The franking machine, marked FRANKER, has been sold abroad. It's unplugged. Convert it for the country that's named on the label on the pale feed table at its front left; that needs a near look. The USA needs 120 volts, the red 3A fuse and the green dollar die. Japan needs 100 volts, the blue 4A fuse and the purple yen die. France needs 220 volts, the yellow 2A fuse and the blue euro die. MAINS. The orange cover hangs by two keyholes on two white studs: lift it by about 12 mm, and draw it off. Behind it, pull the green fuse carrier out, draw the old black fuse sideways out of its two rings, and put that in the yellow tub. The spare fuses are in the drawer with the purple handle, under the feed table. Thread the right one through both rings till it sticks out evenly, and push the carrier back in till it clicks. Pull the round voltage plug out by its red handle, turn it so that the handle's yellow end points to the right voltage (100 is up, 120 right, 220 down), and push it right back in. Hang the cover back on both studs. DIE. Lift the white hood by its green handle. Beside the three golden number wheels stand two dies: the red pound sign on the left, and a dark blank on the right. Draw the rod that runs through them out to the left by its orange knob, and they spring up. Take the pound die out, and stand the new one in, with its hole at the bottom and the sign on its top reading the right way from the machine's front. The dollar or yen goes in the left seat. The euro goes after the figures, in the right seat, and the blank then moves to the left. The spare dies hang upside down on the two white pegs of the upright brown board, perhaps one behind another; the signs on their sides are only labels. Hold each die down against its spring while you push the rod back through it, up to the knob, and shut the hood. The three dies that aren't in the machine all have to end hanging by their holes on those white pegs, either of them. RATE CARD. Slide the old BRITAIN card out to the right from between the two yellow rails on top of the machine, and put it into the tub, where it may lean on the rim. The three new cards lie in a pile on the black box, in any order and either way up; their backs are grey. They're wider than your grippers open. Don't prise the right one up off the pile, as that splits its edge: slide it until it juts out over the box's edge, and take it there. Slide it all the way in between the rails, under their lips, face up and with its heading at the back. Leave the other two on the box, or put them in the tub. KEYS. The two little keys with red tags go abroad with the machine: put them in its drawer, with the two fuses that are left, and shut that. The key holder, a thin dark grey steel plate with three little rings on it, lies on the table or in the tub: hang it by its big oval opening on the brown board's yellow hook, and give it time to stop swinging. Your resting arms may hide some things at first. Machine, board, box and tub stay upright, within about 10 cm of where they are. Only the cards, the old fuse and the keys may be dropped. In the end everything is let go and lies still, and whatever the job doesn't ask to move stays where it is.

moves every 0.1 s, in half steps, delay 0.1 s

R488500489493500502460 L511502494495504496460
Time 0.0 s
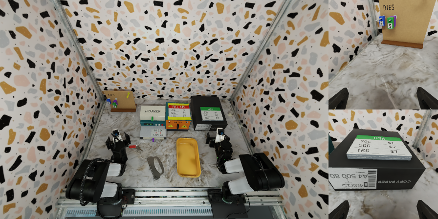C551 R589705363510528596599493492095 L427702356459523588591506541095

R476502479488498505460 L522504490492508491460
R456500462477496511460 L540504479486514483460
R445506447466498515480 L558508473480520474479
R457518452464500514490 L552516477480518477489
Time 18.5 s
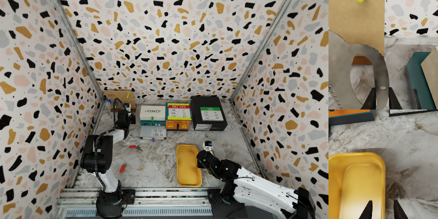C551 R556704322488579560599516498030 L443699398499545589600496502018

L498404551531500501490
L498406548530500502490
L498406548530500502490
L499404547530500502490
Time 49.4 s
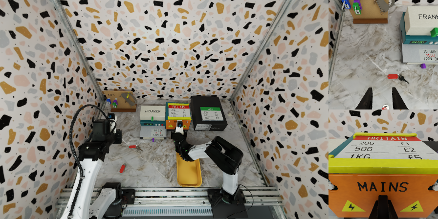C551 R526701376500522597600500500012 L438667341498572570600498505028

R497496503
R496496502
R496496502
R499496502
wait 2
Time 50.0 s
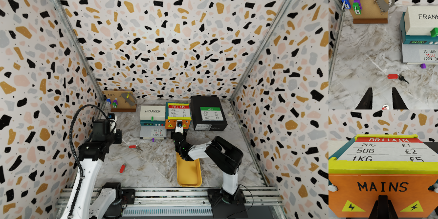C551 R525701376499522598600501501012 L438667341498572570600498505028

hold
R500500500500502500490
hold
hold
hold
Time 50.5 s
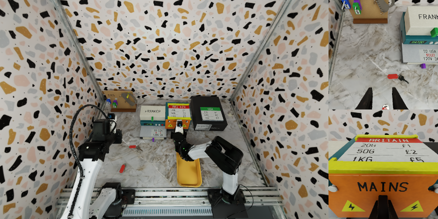C551 R525701376499522598600501501012 L438667341498572570600498505028

hold
R503502497
R504502495
R505504488
R506504484
R506504484
R507504480
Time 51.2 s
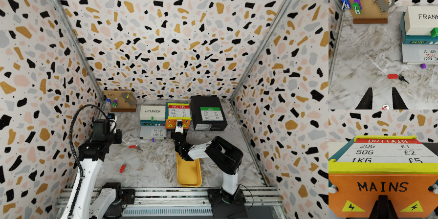C551 R525700376500521598600501500012 L438667341498572570600498505028

R510504474
R510506474
R507502477
R504496483
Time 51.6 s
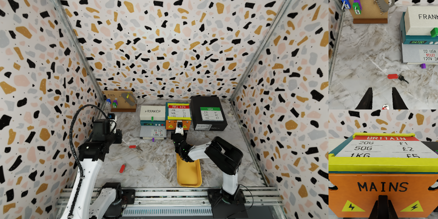C551 R526701375501522598600499499012 L438667341498572570600498505028

R503496484
R503496484
R503496487
R504494495
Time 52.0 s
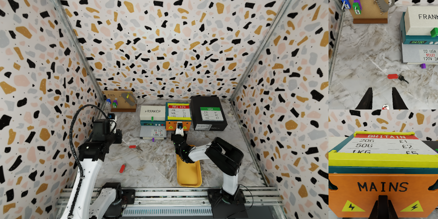C551 R526702373501522597600499500012 L438667341498572570600498505028

R503494500
hold
hold
hold
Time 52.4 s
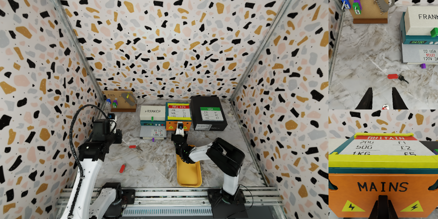C551 R526701373500522598600500500012 L438667341498572570600498505028

R501494487
R501490474
R516474458495502496490
R529464448491502492490
R557460459482506484490
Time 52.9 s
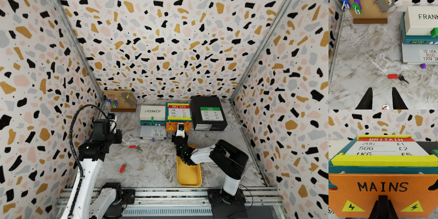C551 R527698368499522598600501501012 L438667341498572570600498505028

R576468474476508479490
R587484483468508470490
R570512490470506471490
R570524490464504468490
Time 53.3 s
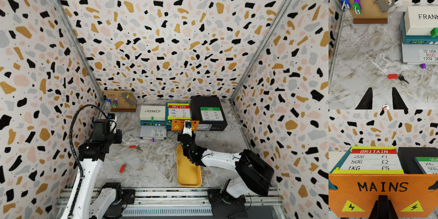C551 R536685364503526597600499498012 L438667341498572570600498505028

R569524488458502469490
R573512489460504470490
R579500489459504474490
R581506486454504476490
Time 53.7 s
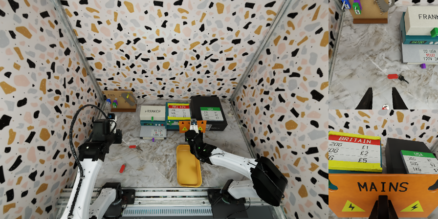C551 R548686362510540591599486495012 L438667341498572570600498505028

R568518485457502479490
R571528480452502479490
R573532474448502481490
R561526479455500485490
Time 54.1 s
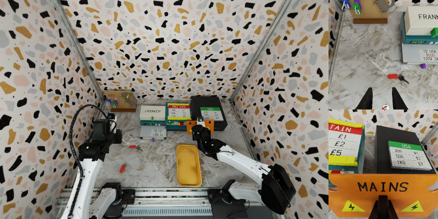C551 R560686361517554582598479494012 L438667341498572570600498505028

R565526472455502487490
R567530466450502491490
R556524469457500492490
R558526463454502495490
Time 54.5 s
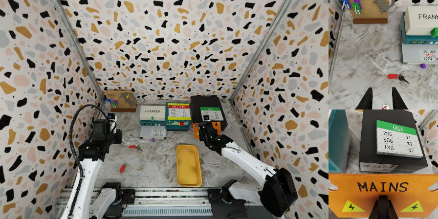C551 R571688358523568570597475493012 L438667341498572570600498505028

R559532456452502498490
R547526464459502499490
R550528458455504503490
R551534451449504506490
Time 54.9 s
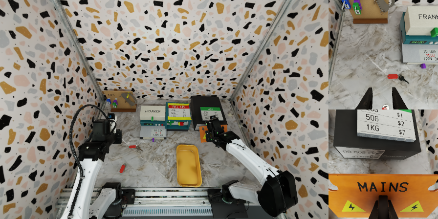C551 R580691354525579556596474493012 L438667341498572570600498505028

R560542443444506509490
R562552438438508513490
R551558433437508517490
R544558432436508521490
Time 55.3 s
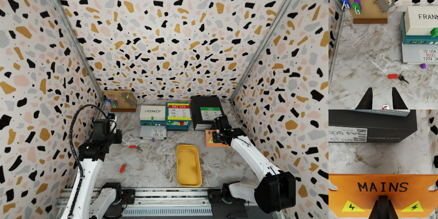C551 R591695348524590537597478490012 L438667341498572570600498505028

R537560437439510527490
R533564441442510529490
R529572448444512534490
R524576454447512536490
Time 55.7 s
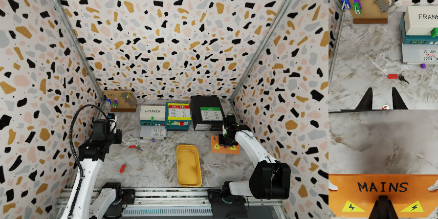C551 R599704342517598513598486484012 L438667341498572570600498505028

R511554467461506530490
R504548471467504529490
R500542476471504527490
R504546477468506528490
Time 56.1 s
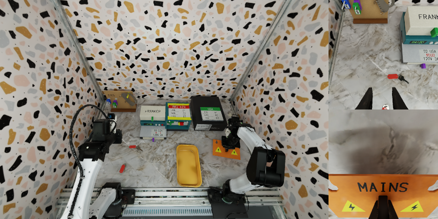C551 R604712339506600498597494478012 L438667341498572570600498505028

R504542474470506525490
R496524478477502520490
R490510478481498515490
R487508481484496512490
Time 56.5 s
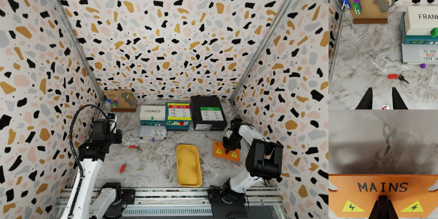C551 R606717339499600491596499473012 L438667341498572570600498505028

R487514478482496511490
R487522475482496511490
R487528475482496511490
R487530473482496511490
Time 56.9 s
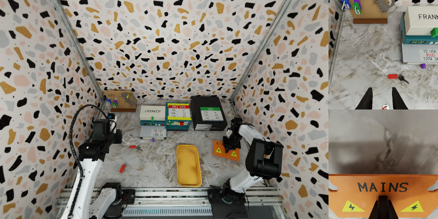C551 R606718340499600493596499473012 L438667341498572570600498505028

R485534468480496511490
R485538463478496513490
R485538463478496513490
R485534463478496513490
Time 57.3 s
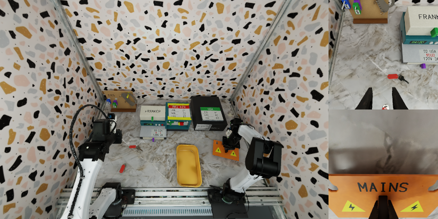C551 R607720341499600493596499473012 L438667341498572570600498505028

R485526463480496511490
R485522463480496511490
R485520460478496513490
R485518460478496513490
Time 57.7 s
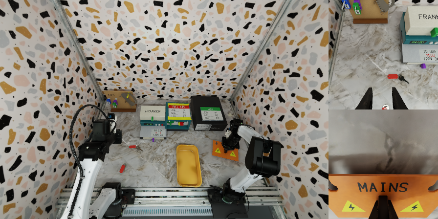C551 R607721341499600494596499473012 L438667341498572570600498505028

R485518460478496513490
R486516461480498511490
R489508467483500507490
R493502478488500505490
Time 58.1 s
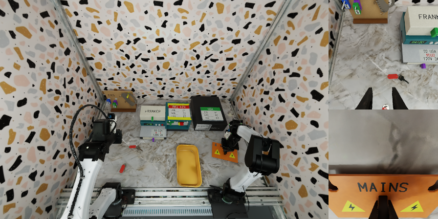C551 R606724339496599488597501475012 L438667341498572570600498505028

R496500486493500502490
R498500493
hold
hold
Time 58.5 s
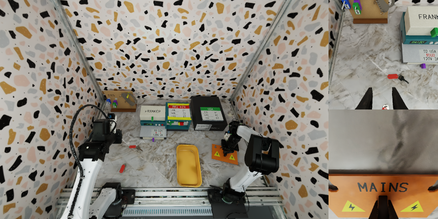C551 R605724336494598484597502475012 L438667341498572570600498505028

hold
R500498503500500500520
R502498501500500500520
R500498503501500498516
R502498504
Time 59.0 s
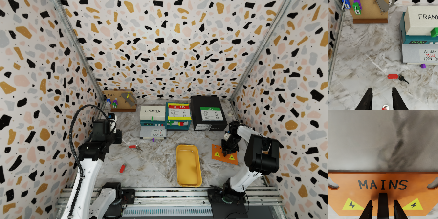C551 R605724336494598483597502475030 L438667341498572570600498505028

R502500504
R502500504
R502480504
R502462504
R498430506504502498500
R494400510507502495500
R477400517516508488505
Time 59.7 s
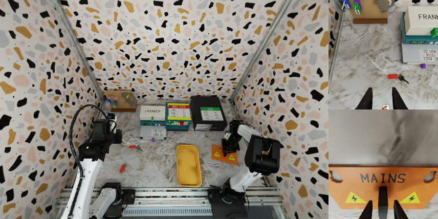C551 R605719336494598483597502475030 L438667341498572570600498505028

R461416517521512482505
R442442518525518477500
R439458524531524474500
R442472529538532475500
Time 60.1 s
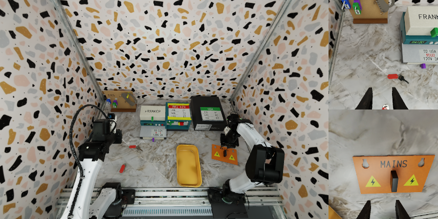C551 R597707340501600495596498473035 L438667341498572570600498505028

R447478536545536476500
R451480544550538480500
R451478553554538484500
R451478556557538489500
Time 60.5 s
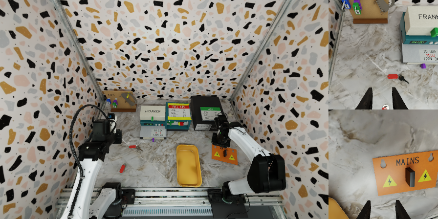C551 R586705342511599510593494463035 L438667341498572570600498505028

R452476559562538493500
R450474560565540498500
R449472562567538503500
R449472562567538508500
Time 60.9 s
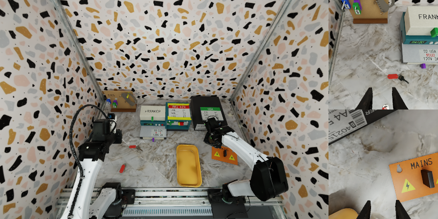C551 R577704346517594530587500451035 L438667341498572570600498505028

R450470563568536514500
R449468564569536518500
R448464563568534522500
R445462563568534525500
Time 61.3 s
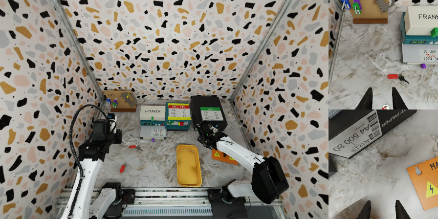C551 R568705351518586548580515442035 L438667341498572570600498505028

R443462562567532529500
R445466560566530534500
R444470558563530537500
R446472556561528540500
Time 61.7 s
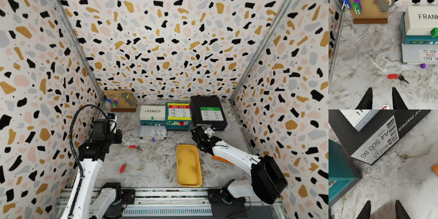C551 R560703356515574566571539441035 L438667341498572570600498505028

R443468556559526541500
R441466555558524546500
R441466552559524548500
R442466551557522550500
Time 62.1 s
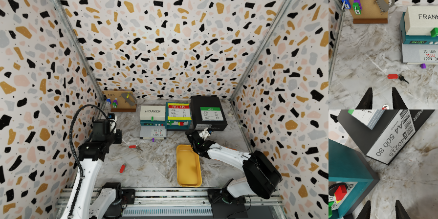C551 R552704362511562578558560445035 L438667341498572570600498505028

R442464548555522553500
R444462546555520556500
R443462544552518559500
R460462534543516545500
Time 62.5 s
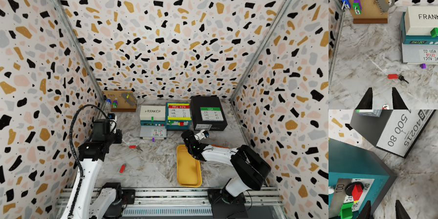C551 R544706366506549587540579453035 L438667341498572570600498505028

R462462531540514545500
R465460528538512544500
R465468525535510542500
R474470517529510533500
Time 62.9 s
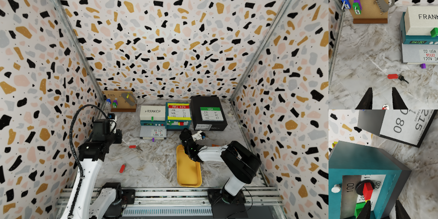C551 R539706370502539592524589462035 L438667341498572570600498505028

R478468516526508531500
R478468513525508530500
R478472513525508530500
R477474511523508528500
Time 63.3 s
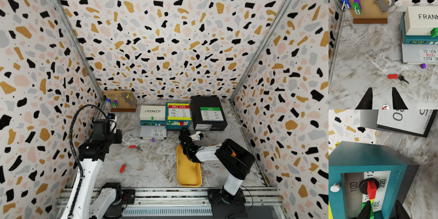C551 R536706372500533595514594468035 L438667341498572570600498505028

R478472513525508530500
R480474511522506527500
R482476508517504520500
R485474505515504516500
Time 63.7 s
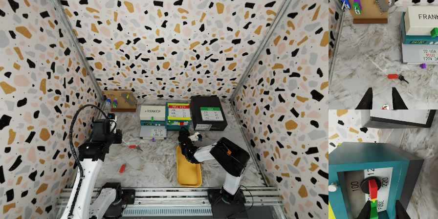C551 R535706373500528596506596472035 L438667341498572570600498505028

R486468507515504513500
R488468508515504513500
R489470506514504512500
R489470506514504512500
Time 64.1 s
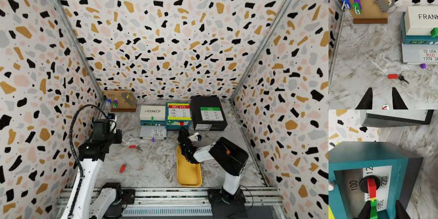C551 R534706373499527596504596473035 L438667341498572570600498505028

R492470506512504511500
R493476508511502509500
R496484505508502507500
R497492503
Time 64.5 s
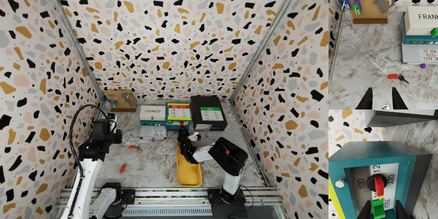C551 R533703373500522598500598478035 L438667341498572570600498505028

hold
hold
hold
hold
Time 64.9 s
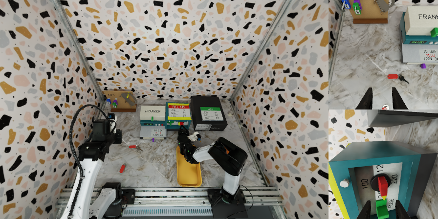C551 R533702374500521598498598479035 L438667341498572570600498505028

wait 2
R501504508501500498500
R500506518507500498500
R501508541515500498500
R504508556522500496500
R507498559521500497500
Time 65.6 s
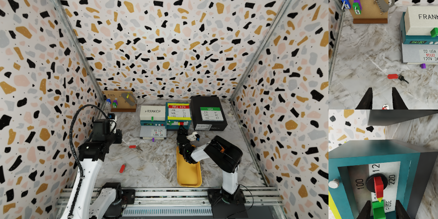C551 R532705376500518598499598482035 L438667341498572570600498505028

R506484551518500500500
R503480530513498501500
R502486515507496498500
R503492508
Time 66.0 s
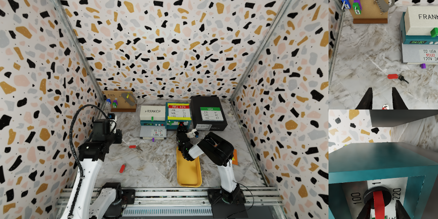C551 R532705383502510599498599490035 L438667341498572570600498505028

R505496507
R505498507
R506498505
R506498505501500498493
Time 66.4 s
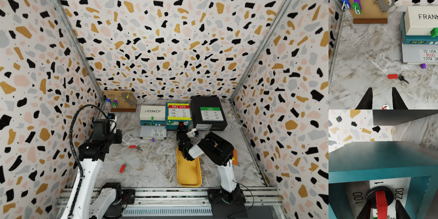C551 R532704383500510600498600490035 L438667341498572570600498505028

R503500503501500498493
R503500503500500500486
R503502500498500499486
R503504500498500499486
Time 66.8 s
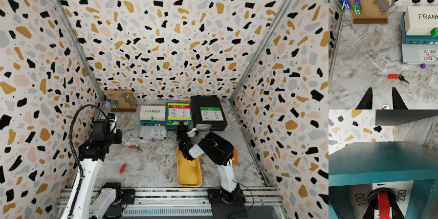C551 R532704384500509600499600491021 L438667341498572570600498505028

R503504500498500499490
R503504500498500499492
R503504500498500499493
R503504500498502499493
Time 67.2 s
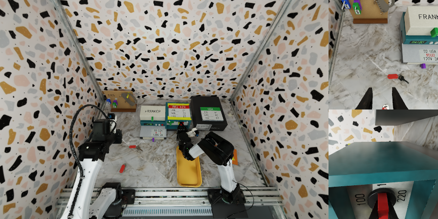C551 R532704384500508600499600492011 L438667341498572570600498505028

R504506501498502499495
R504506501
R503506500
R503506500
R504506495
R502506491
R503506481496500499491
R502506473493500499491
R502508464491500498491
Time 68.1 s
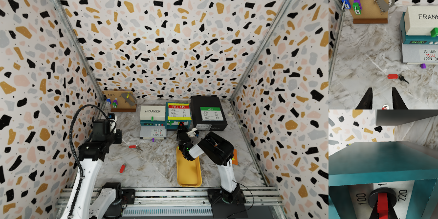C551 R532703383500508600498600492011 L438667341498572570600498505028

R504510456491502498491
R505502451486504498491
R505494449483504498491
R505482449479504497491
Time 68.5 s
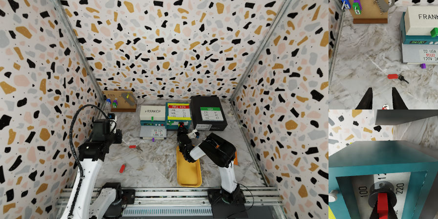C551 R532703379499511599499599489010 L438667341498572570600498505028

R504466447477504502491
R503472460485504502491
R505490470489504501491
R507514480490500478491
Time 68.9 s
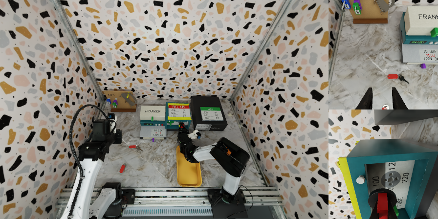C551 R532697375499517598498598483010 L438667341498572570600498505028

R507516482490496460491
R504508483493486422491
R503504484494478391491
R502500486495472368491
